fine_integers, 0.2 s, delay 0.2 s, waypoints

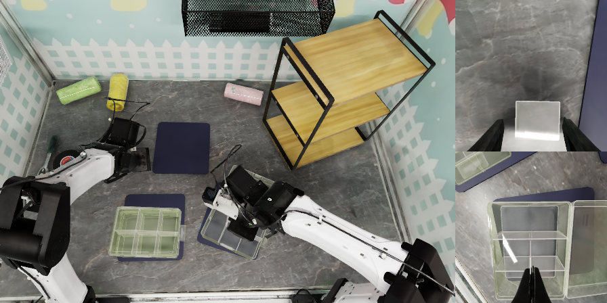R 203 -64 103, 12 24 -96, 90 -43 1, 1. L 410 239 22, 40 5 -91, 11 -99 0, 64. Camera -5 -3 863, 47 -5 -88, -2 -100 4
20304,-6371,10302,-25194,-16000,-3429,69,41008,23945,2198,-30456,-1759,-6462,6354

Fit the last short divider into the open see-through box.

20341,-6546,9796,-25202,-16003,-3413,0,40997,23345,1198,-30434,-1511,-6784,6428
